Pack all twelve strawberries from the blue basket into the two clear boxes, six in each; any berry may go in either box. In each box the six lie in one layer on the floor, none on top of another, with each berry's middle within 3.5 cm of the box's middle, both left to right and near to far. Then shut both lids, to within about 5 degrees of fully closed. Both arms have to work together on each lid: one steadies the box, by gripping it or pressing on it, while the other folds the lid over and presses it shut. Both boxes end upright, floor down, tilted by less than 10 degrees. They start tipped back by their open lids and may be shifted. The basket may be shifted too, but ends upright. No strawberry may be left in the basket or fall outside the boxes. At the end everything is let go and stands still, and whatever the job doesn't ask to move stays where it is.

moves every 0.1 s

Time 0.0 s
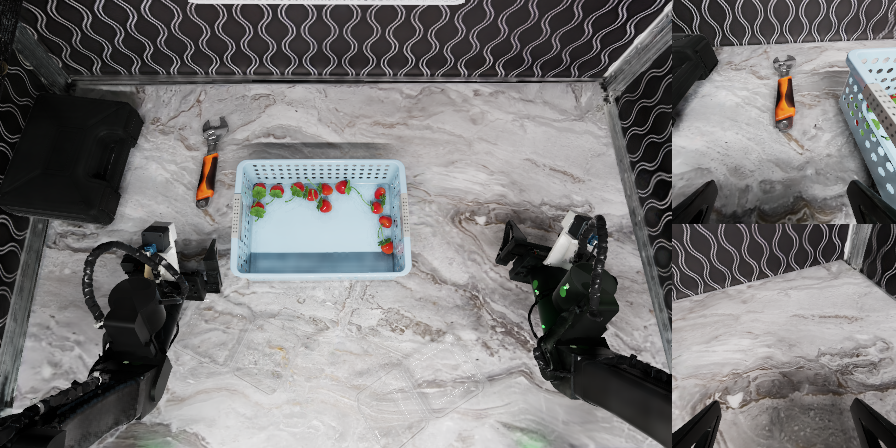C571 R588676308511541591597514482095 L437679303504541591600501496094

L500489500500501500495
L500479500500501500495
L501463501498508503492
L502453503496515506492
L509459502492521508492
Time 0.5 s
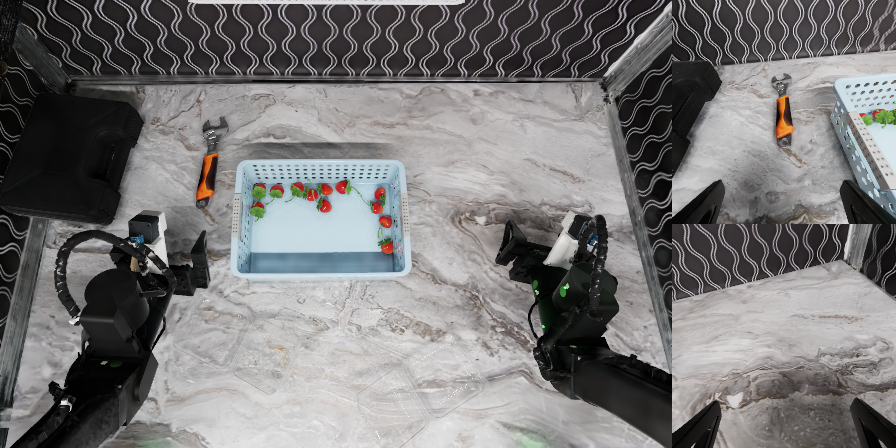C571 R588676308511541591597514482095 L436665304508540591599504490083

L518475497488525510492
L534497491484527510492
L542506489483526510492
L548507490486525509492
L552505493489524509492
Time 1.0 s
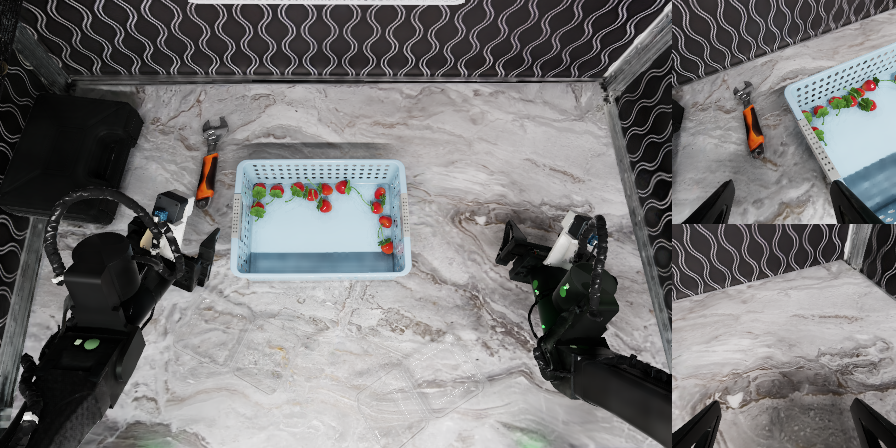C571 R588676308511541591597514482095 L449659304528553580591512460068

L549507495489523509492
L547507496490522509492
L546504497491522508492
L547503497491522508492
L546504496491522508492
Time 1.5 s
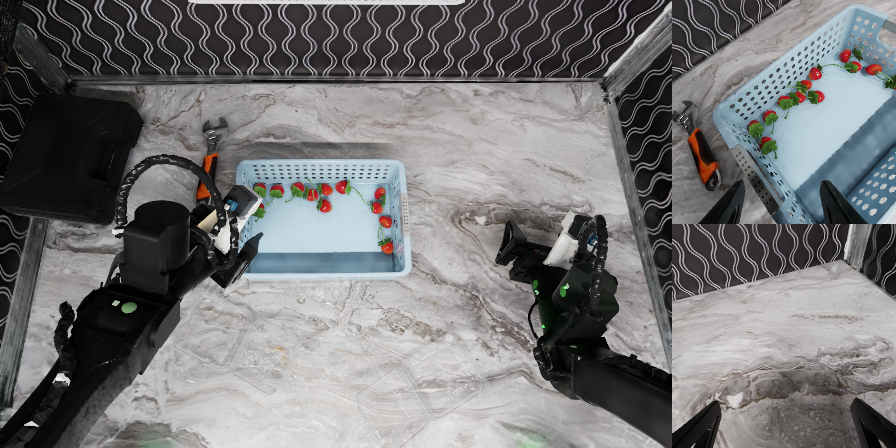C571 R588676308511541591597514482095 L468661304541565564575516436053

L546504495491522508492
L546505494491522508493
L546506494491522508500
L546506493491522508500
L545507492490522508500
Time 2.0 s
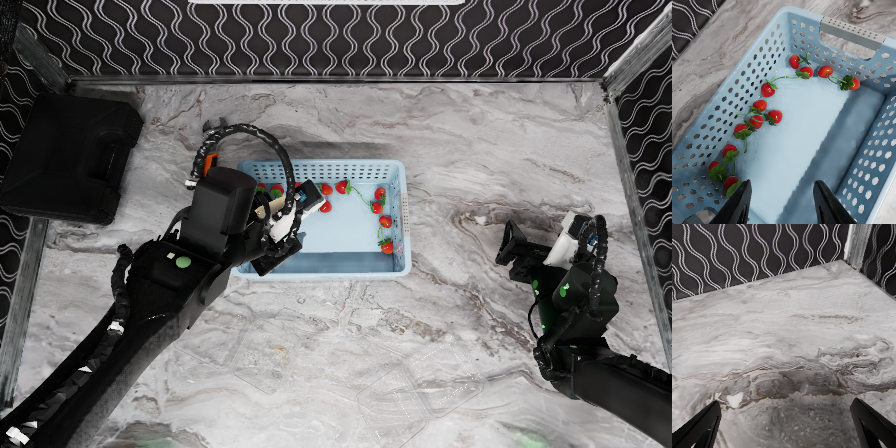C571 R588676308511541591597514482095 L486662305548575546554516417045

L544507491490522507500
L544507491490522507500
L543508490489522508500
L543509489489522508500
L528508487491516506500
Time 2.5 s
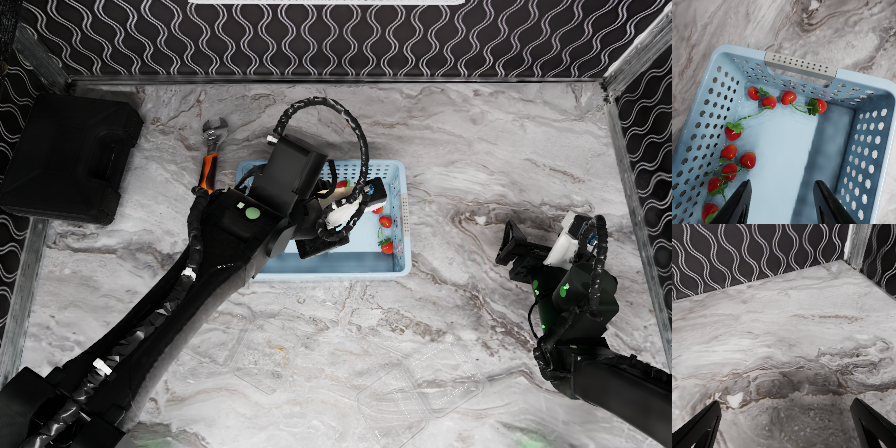C571 R588676308511541591597514482095 L505663307550582527529513405045

L523509485491514506500
L520508486490513506500
L524506491492514505500
L519506489492511503500
L514508485492510504500
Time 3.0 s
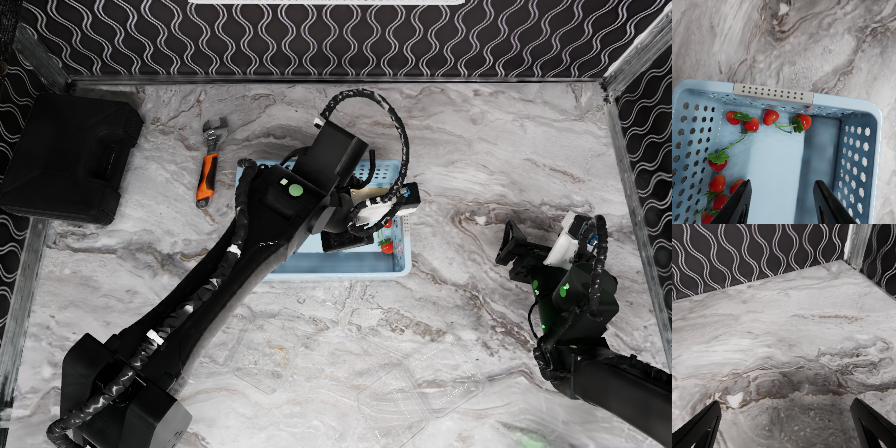C571 R588676308511541591597514482095 L513665306548586515515509402045

L512506488492509503500
L513505491493508503500
L512505490493508502500
L510506488493507502500
L510506488493507502500
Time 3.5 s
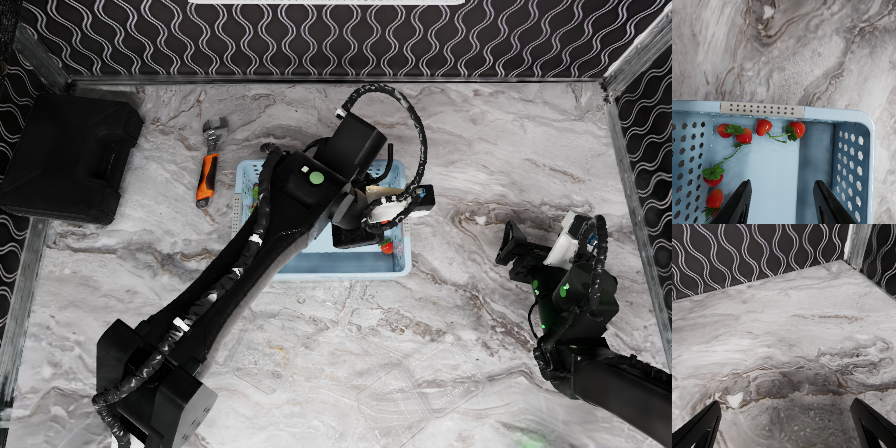C571 R588676308511541591597514482095 L517665306546588509508506401045

L510506489494506502500
L510506490494506502500
L507506489494505501500
L504505490495504501500
L501505490495503500500
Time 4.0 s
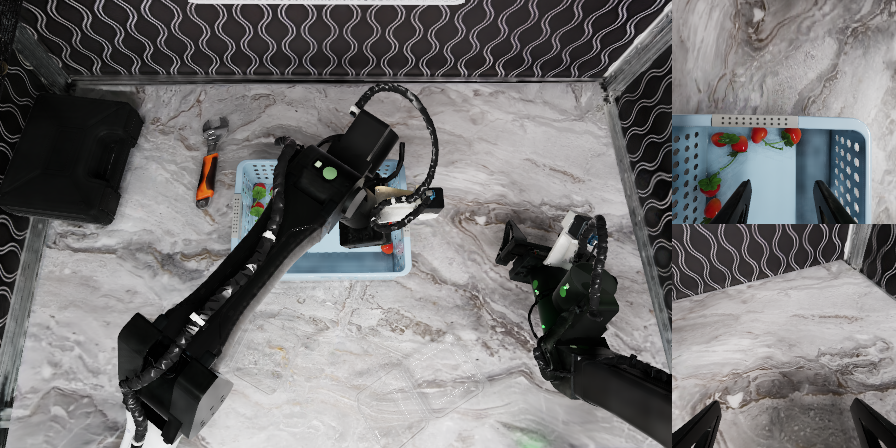C571 R588676308511541591597514482095 L520666305544589506504505400045

L502504492495502500500
L502504493496502500500
L503503493496502500500
L502504494496502499500
L502503495
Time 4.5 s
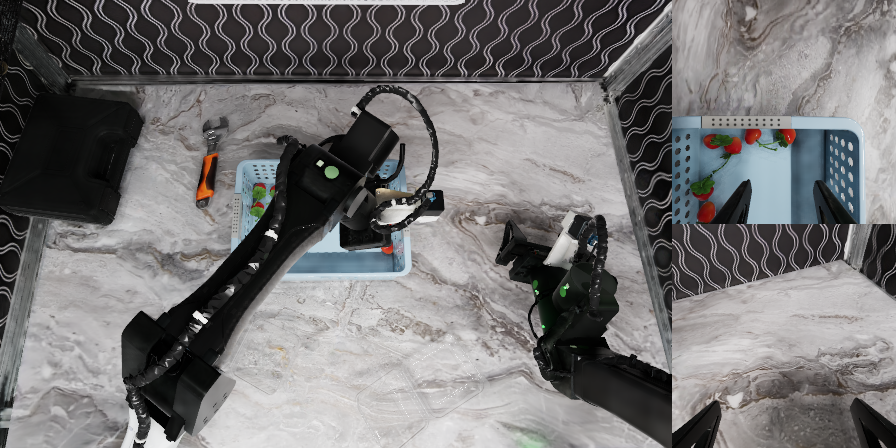C571 R588676308511541591597514482095 L520666304545589503502502400045

L501501497
hold
hold
hold
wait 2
L503512502
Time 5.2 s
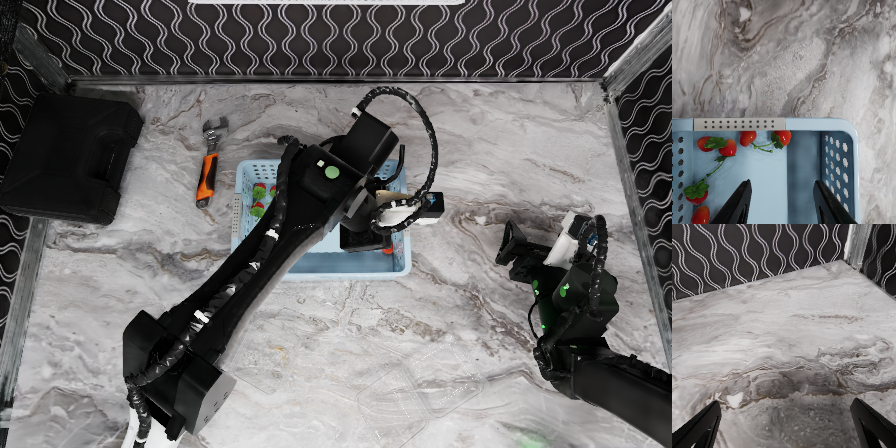C571 R588676308511541591597514482095 L520667303545589501501500400045

L506524502
L508537502
L510545501
L508533502
L509527504
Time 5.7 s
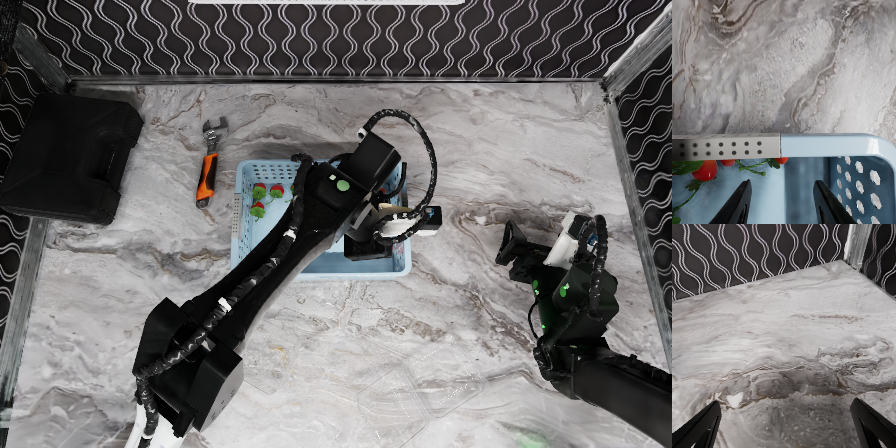C571 R588676308511541591597514482095 L522679302544590499500499400045

L508522505503498499500
L507523504502498500500
L505521502
L503520502
L501517502
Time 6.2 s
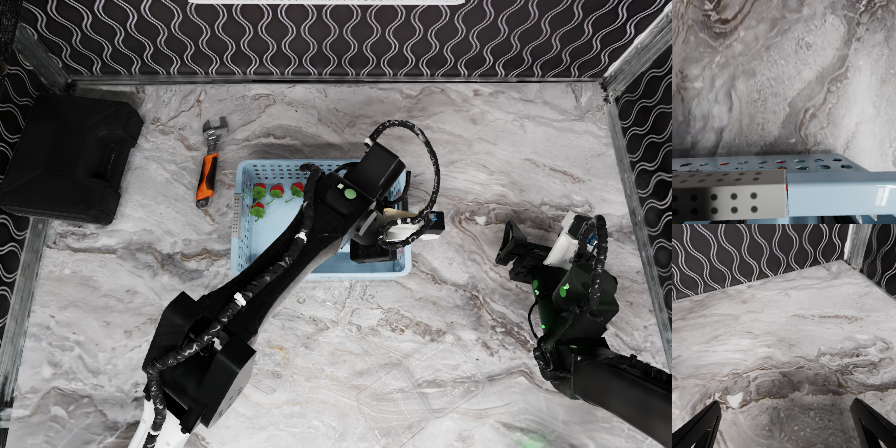C571 R588676308511541591597514482095 L525685303545589500499500400045

L501516502501497501500
L500517502
L500517501
L500517501
L500516501
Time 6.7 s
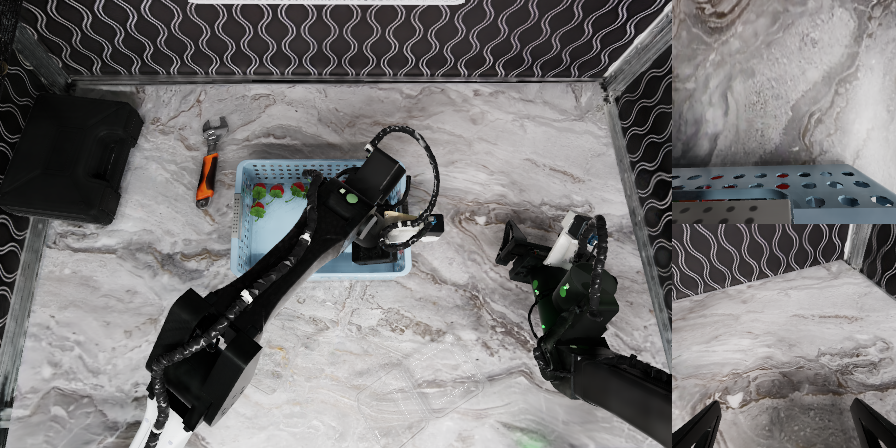C571 R588676308511541591597514482095 L526688303546589500500501400045

L500514501
L498511501
L497509501
L497508501500498502495
L497507501500498502495
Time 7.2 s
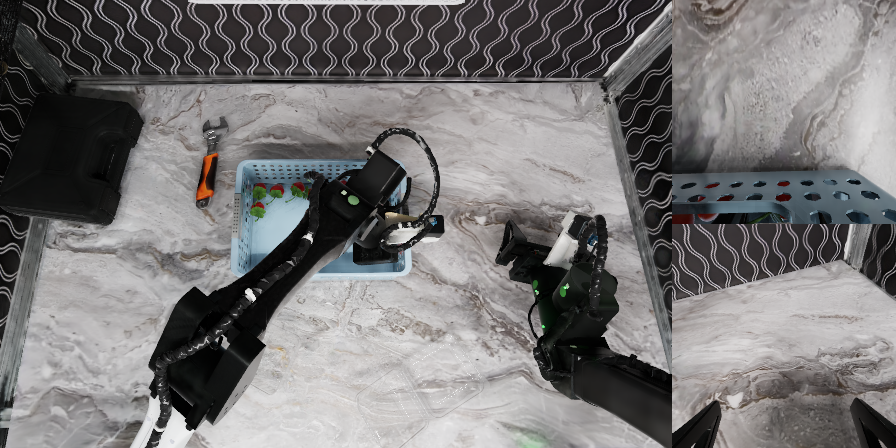C571 R588676308511541591597514482095 L527690303546589501500501400043

L497507501500498502492
L497506500500498502492
L498505500500499501492
L499503500500499501492
L500500501501500500492
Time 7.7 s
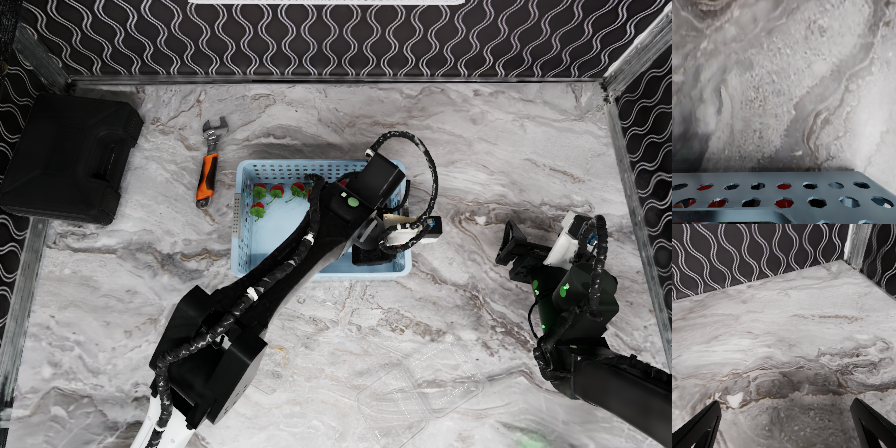C571 R588676308511541591597514482095 L526692303545589501502500400027

L500499500501500500492
L500500500500500500492
L500499499500500500492
L499499499500500500495
R500490500500500500495 L497490499500500500495
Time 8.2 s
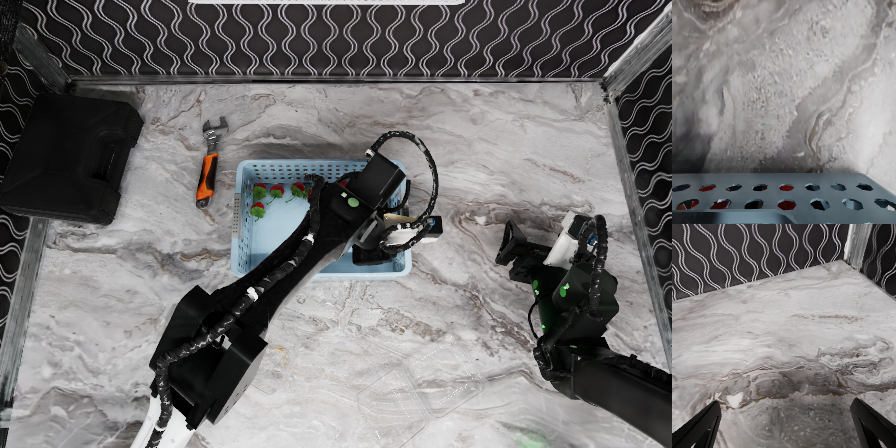C571 R588676308511541591597514482095 L526692304545589502502501400024

R500480500500500500495 L495481499500500500506
R498463501496498500492 L491463498
R496450504492497501492 L486445498
R488459506490496501492 L485432500501502500500
R481482502486496501492 L487421504503504498500
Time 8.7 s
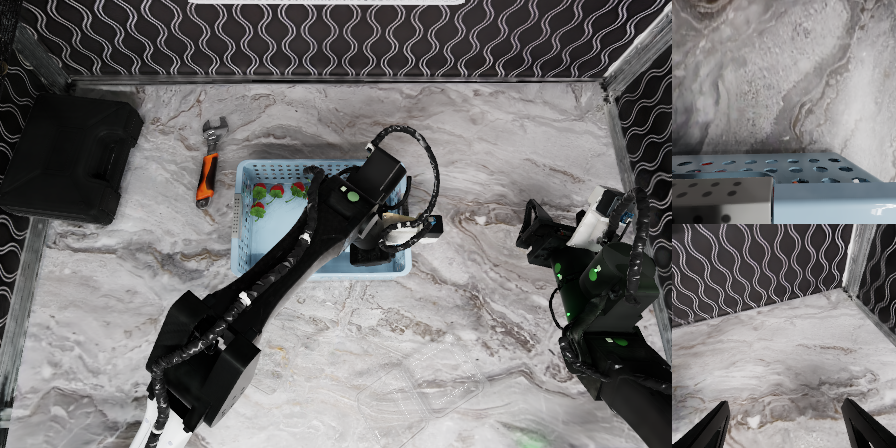C571 R587657311509539591598514484081 L524685302543591499501498400024

R474509497481495501492 L485421504504505497500
R480518494483497501492 L485442500502504498500
R478510499488499501492 L480450490500507500500
R473506504490500502492 L478451483500509500500
R476502506493500502492 L481455486500508499500
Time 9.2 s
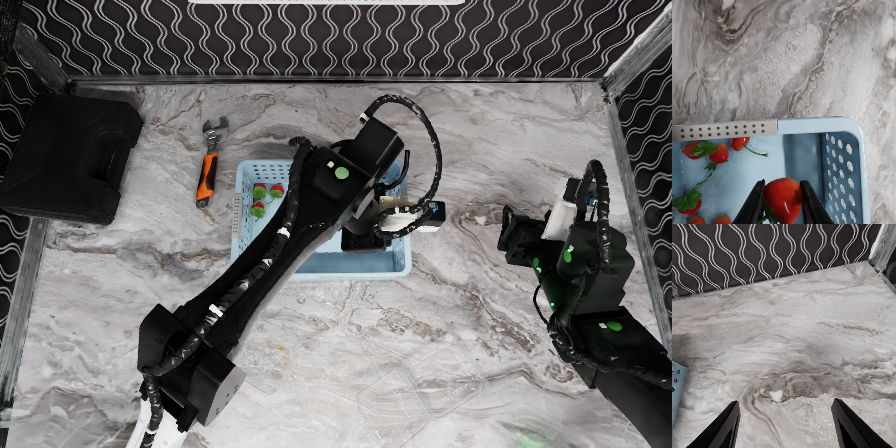C571 R576660311503554584599512489066 L520670301541591497495499400024

R474500508493500502492 L478457480501508497500
R472501508492501501492 L476460475502508496500
R463502511490500501492 L473467466502509496500
R460502511490499501492 L476471467503509494500
R463503510489500501492 L479477469504509494500
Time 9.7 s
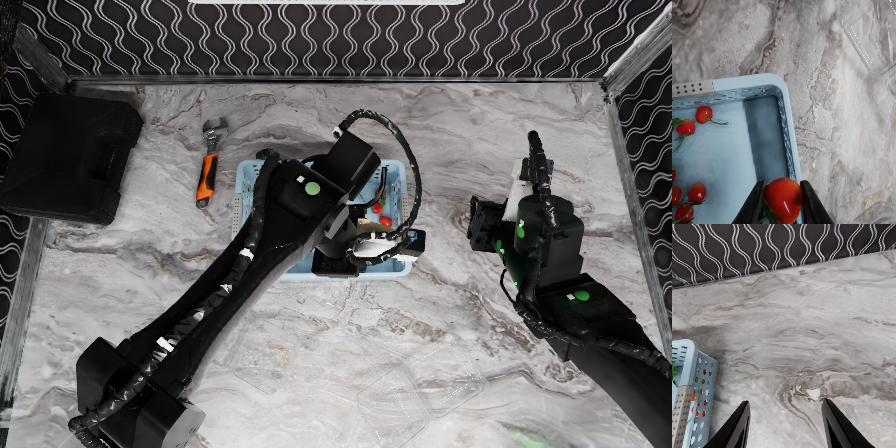C571 R561660315498562578599512493051 L509664288537592491486496401024

R464505508489501501492 L480482471504509494500
R463506508489501501492 L480484471504509494500
R463506507488501501492 L480484471504509493500
R464506507488500501495 L480484471504509493500
R464506506488500500500 L480484471504509493500
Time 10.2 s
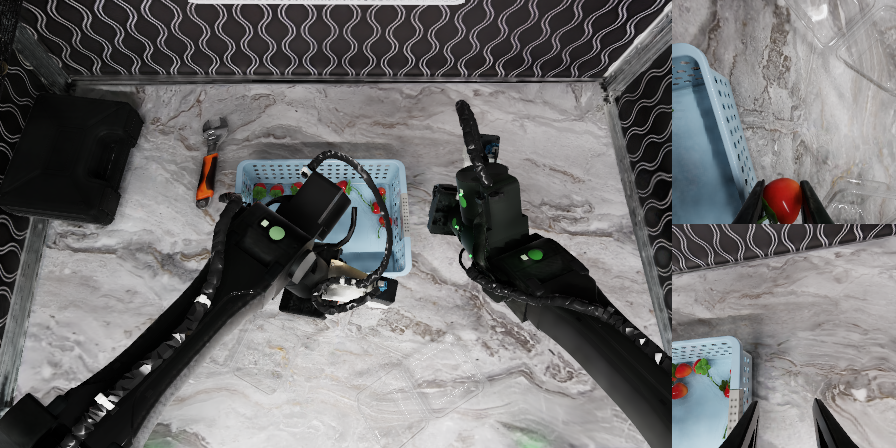C571 R545661320494571570599513495039 L500665274536592487477496403024

R463508505488500500500 L480486470504509494500
R462509505488500500500 L480488469503509494500
R462510505488500500500 L480489468503508494500
R463510504488500500500 L480490468502508494500
R463510503488499499500 L480491468502508495500
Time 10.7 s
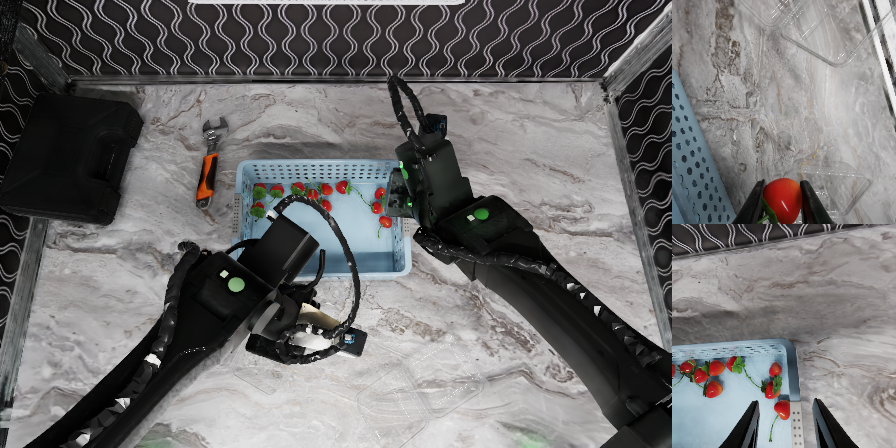C571 R530662324492578562599513497039 L491665262535592485469497405024

R463510502488499499500 L480492468502508495500
R475509499490499499500 L487491478502506495500
R478510497490500500500 L489491480501505495500
R480510496490500500500 L491492482501505495500
R476509500490499500500 L489494479500505496500
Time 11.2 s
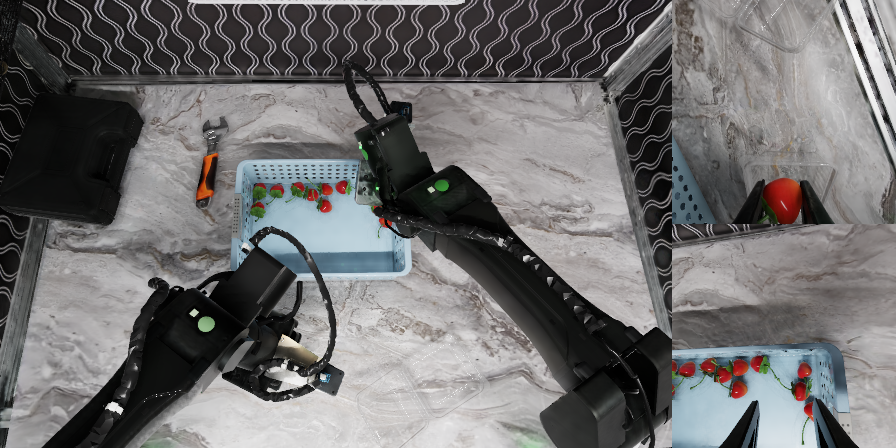C571 R517663328490583555599513498039 L484666252535592484462499408024

R480509497492499500500 L492492484500504496500
R484510494492499499500 L497490491501503495500
R488510493492500499500 L500490494500502496500
R487508497493500499500 L500491495500502496500
R487508497494499500500 L501490496499501496500
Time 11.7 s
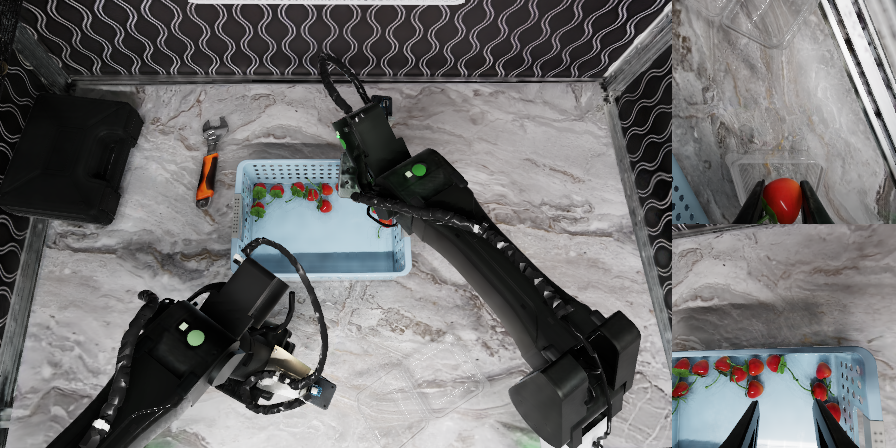C571 R512664329489586550599513499039 L482667249535592484460500408024

R488509495494499500500 L501490496500501496500
R489509494494499499500 L501490496499501496500
R488508496495500499500 L500491497499501497500
R489508496495500499500 L500494497
R492508495496500499500 L500496499
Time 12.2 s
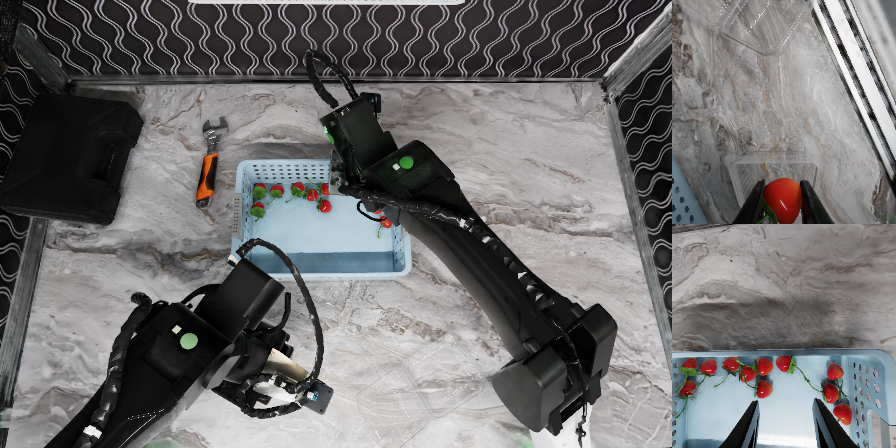C571 R508664329489587548599513499039 L482665248537591483459500409024

R496508494496500499500 L501497501
R498507494496500499500 L501497502
R497507495497500500500 L501497503
R497506496 L501498503
R497506497
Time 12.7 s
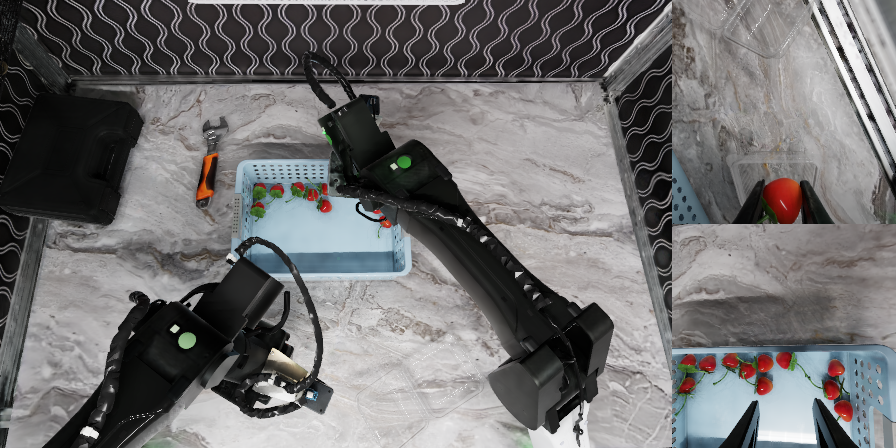C571 R508665328489588546599513499039 L482664248538591483459500409024

R497505497
R498503498
hold
R500498501
R500498501
R500498501
R500498501
R500498501
R500498501
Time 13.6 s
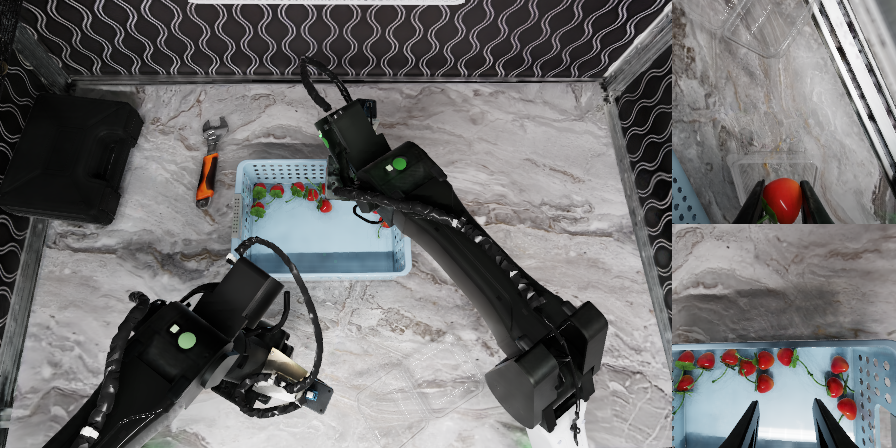C571 R507666328489589544599513499039 L482664248538591483459500409024

hold
hold
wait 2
R500512504 L500512500
R498524508 L500524500
R497537511 L499537500
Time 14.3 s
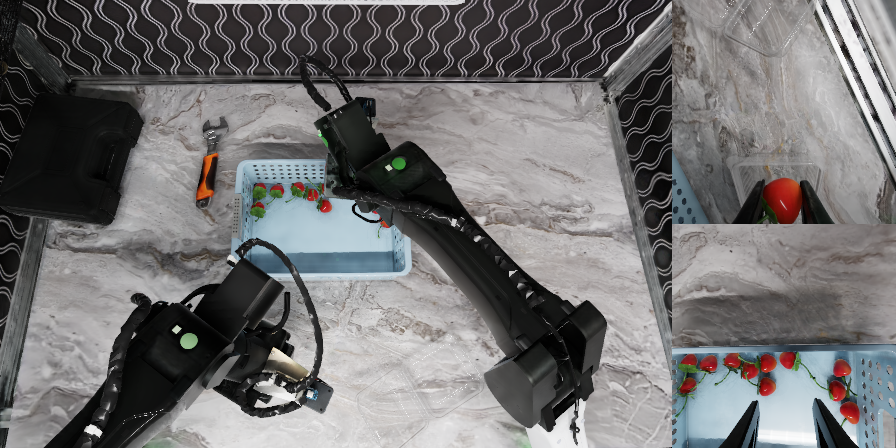C571 R506667329488588546599514499039 L482667248538591483459501409024

R498548512 L498544499
R500553512 L500543501
R499549513 L501538503
R499533511 L502526503
R501528511 L501523502
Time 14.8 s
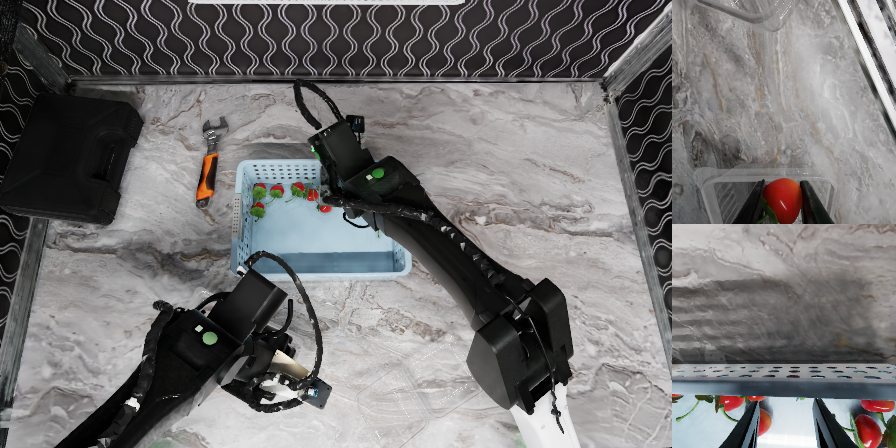C571 R504683331489589544599512499039 L482679248538591483459500409024

R502526510 L500523501
R503528509 L499525498
R504527506 L498521497
R505521503 L498519498
R505514502 L498518497
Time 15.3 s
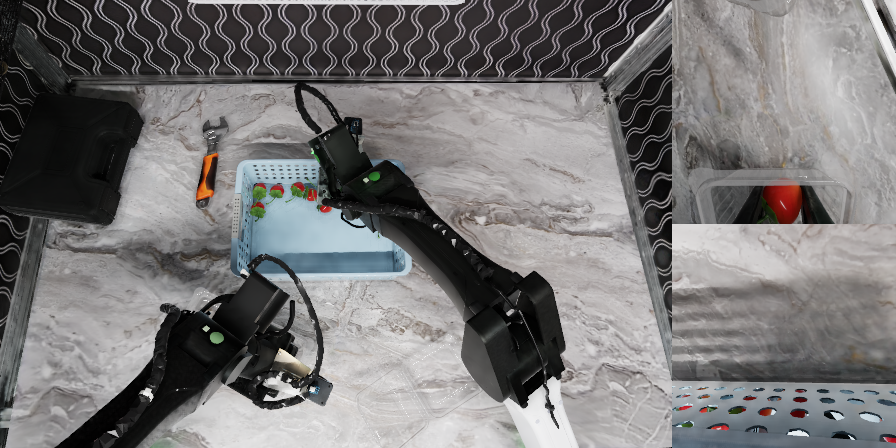C571 R503688334488588546599514499039 L483684249539591484459502409024

R506514500 L497519496
R506514500 L497519495
R506513499497500498500 L497518496
R505512497497500498500 L497518496
R503505498 L497517495
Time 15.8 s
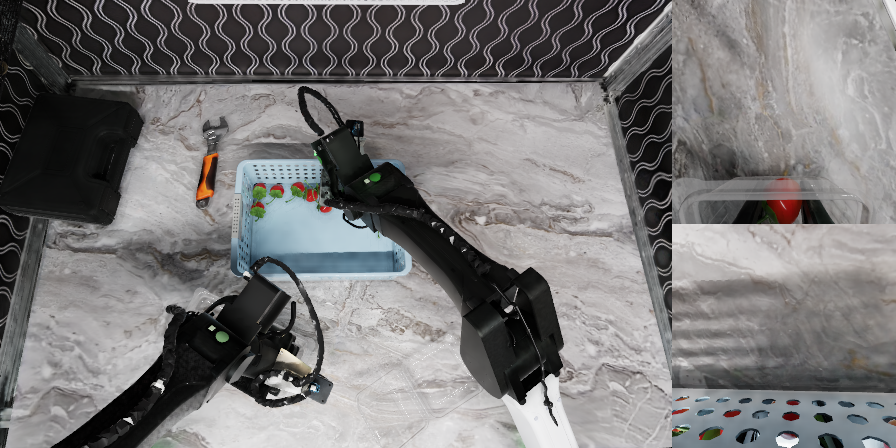C571 R504691334489588545599513499039 L483689250539591484459502409024

R502501498499500499495 L496514495
R502501498499500499495 L496511494
R501500498499500499492 L496509494498500501514
R501500498499500500492 L496509494498500501507
R500500498499500500492 L495509493
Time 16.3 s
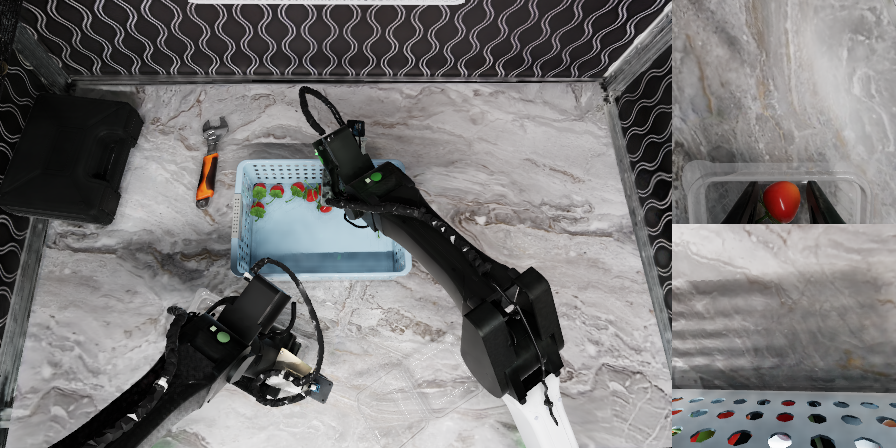C571 R505691334489589545599512499028 L483690250539591485459503409033

R499500498499500500492 L496508493
R498500498499500500492 L496507494
R499499499500500500492 L498504497
R499499500500500500492 L499502498
R499499500500500500495
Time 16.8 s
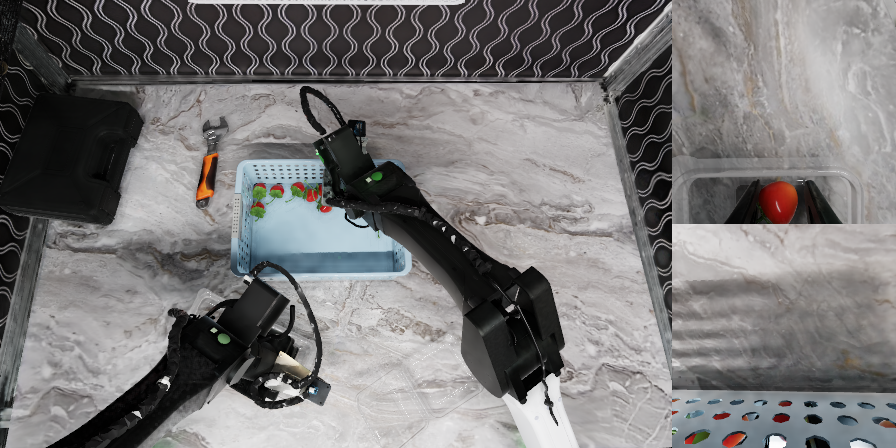C571 R506691335490589545599512499023 L482692248538591484459501409032

R499499500500500500506
hold
hold
R500489497
R501479496
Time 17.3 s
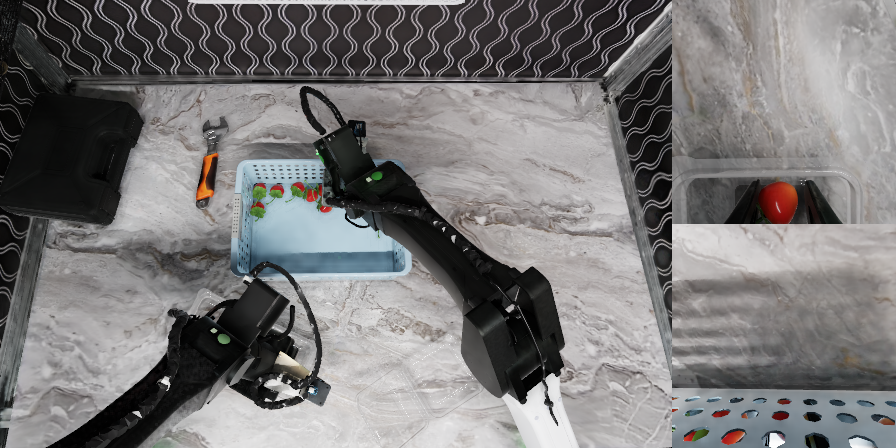C571 R506691334490589544599512499023 L482692248538591483459501409032

R501465493
R501451490
R500442491502500502500
R498429493505500504500
R496420494506500505500
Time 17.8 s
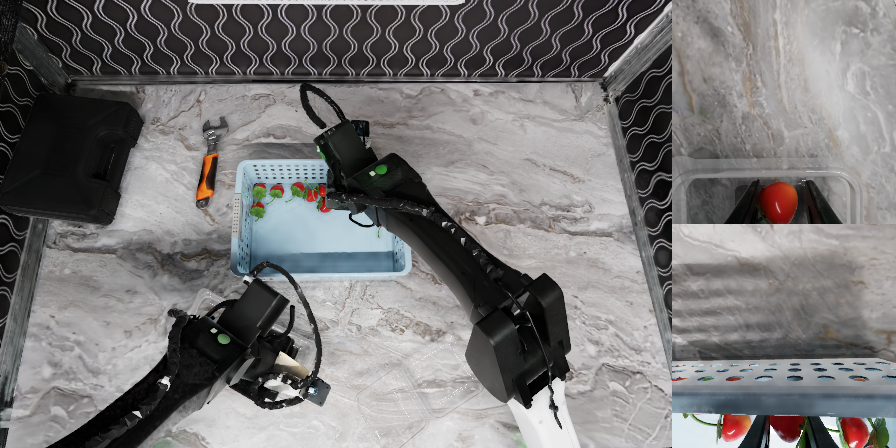C571 R508686330493592538600508498023 L482692248538591483459501409032

R497418493506500505500
R496433495505501504500
R502442485504501503500 L500490500
R507448475502500502500 L500479500
R511454469 L501464501501500500513
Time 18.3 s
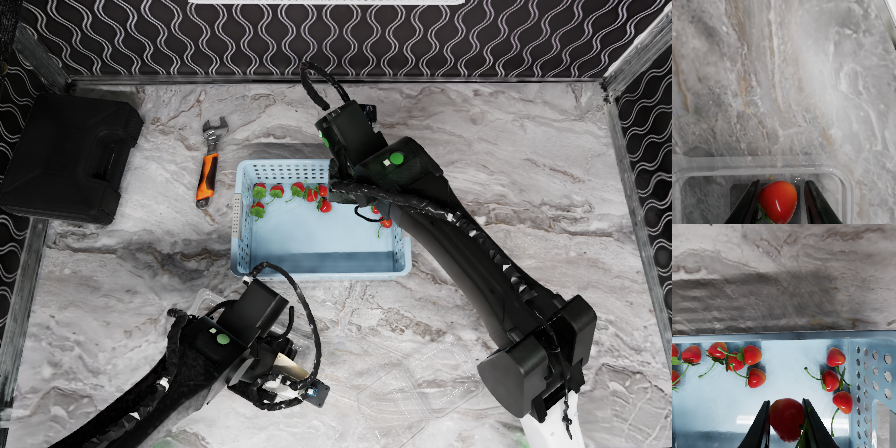C571 R509668325492592538600510498023 L481690247537591482459499409034

R511458470503500503500 L503451504502500499513
R509466474504501504500 L502449503502500499507
R508474476504501504500 L499451500501498500500
R507478478505501504500 L496453498501497501500
R506479479506500505500 L496452499501496500500
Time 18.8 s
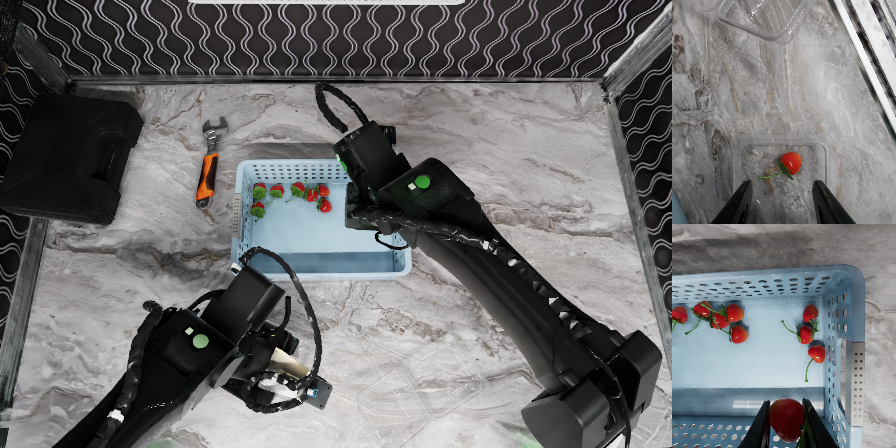C571 R516665312494594532600507498023 L483672250540591486459504409044

R507477477507500506500 L495459512502494500500
R509476473508500506500 L493467525503493500500
R510476470508501506500 L492480535503493500500
R510477469508501506500 L493490540503495500500
R509479470507501506500 L498497542503496500500
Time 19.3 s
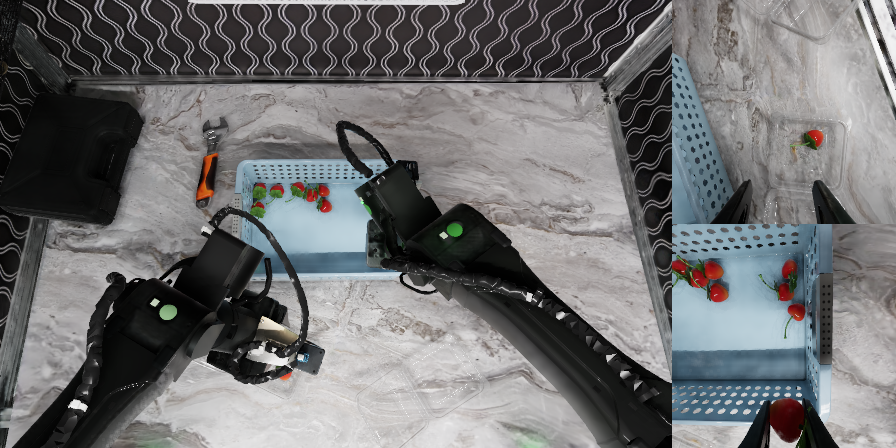C571 R522664298493595531600507498023 L481663259543590492468507406044

R510481469507501506500 L503498544504497499500
R508483467506501506500 L511497545506497498500
R507485465506501506500 L516496546506497497500
R503486465505501505500 L523496545507496497500
R500488464505501505500 L527496545507496497500
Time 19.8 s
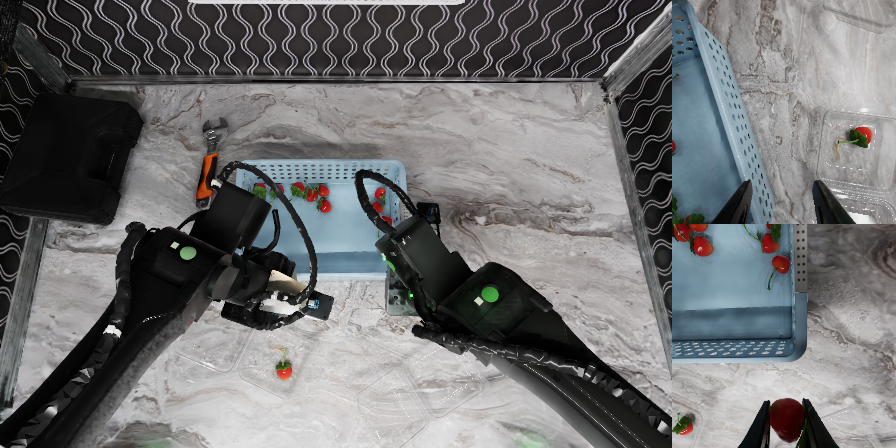C571 R528662280492595530600509499023 L484664277544590497472510405044

R497490463504501505500 L530496542506495497500
R497492461504502504500 L533496541506495498500
R494492461503503504500 L537497538506495498500
R493493461503503503500 L538497537506495498500
R491495462503504502500 L537498536506494499500
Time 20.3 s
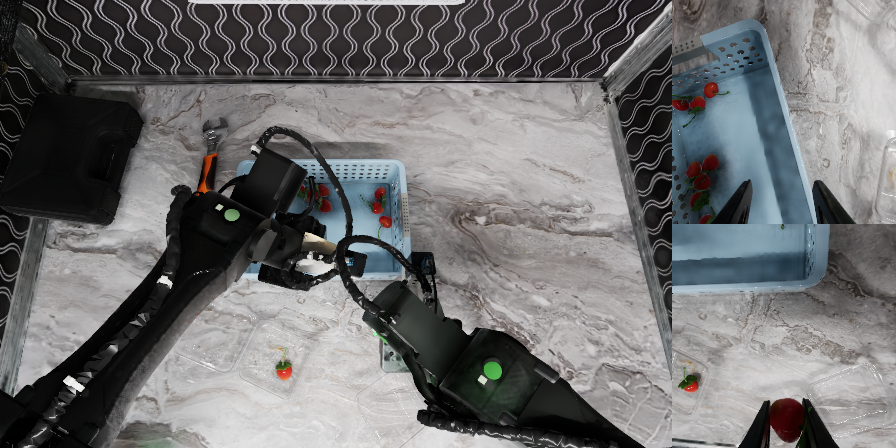C571 R524662263488595528599512502023 L496665290547588502476515404044

R490497463503504502500 L536498537506493499500
R488497464503505502500 L536499537506493499500
R487497466503506502500 L536499537506493499500
R493495480504506502500 L525498528506494500500
R495496483504506502500 L523498525505494500500
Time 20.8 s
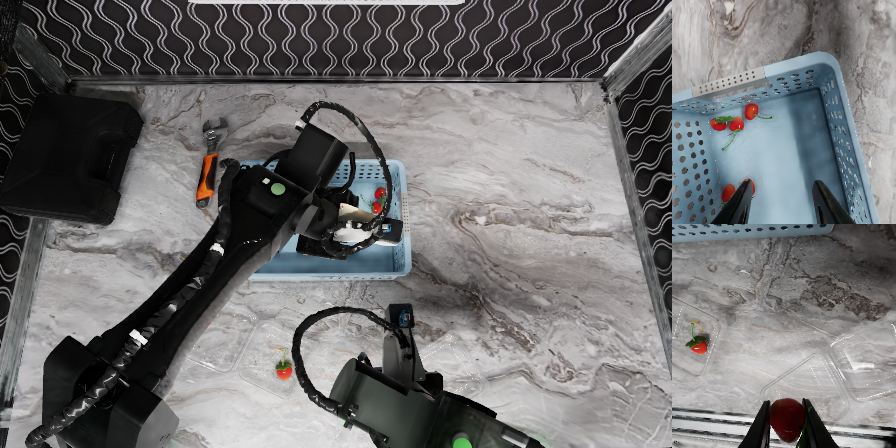C571 R518664247488596525599512502023 L508666302549587508481519404044

R496497485504506502500 L522497523505494500500
R494497482504504502500 L524497525505495500500
R496497487503504502500 L518500517504496501500
R498498492503504501500 L515501514503496501500
R499498494504504501500 L513500512503496501500
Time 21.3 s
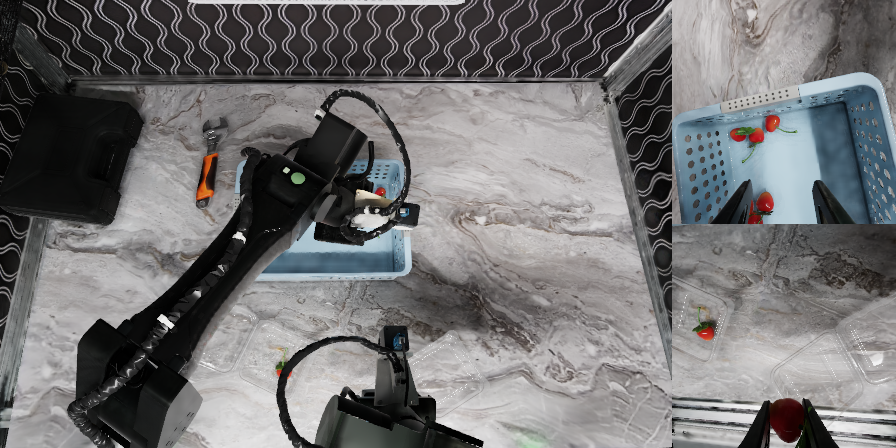C571 R515664240488596525599513499023 L514666308549586512485522404044

R497498493504503501500 L514498514503496501500
R497497494504502501500 L513499512503497501500
R498497497504503501500 L512500510503497501500
R498497498504503501500 L511501509503497501500
R497496497504502502500 L511500509503497501500
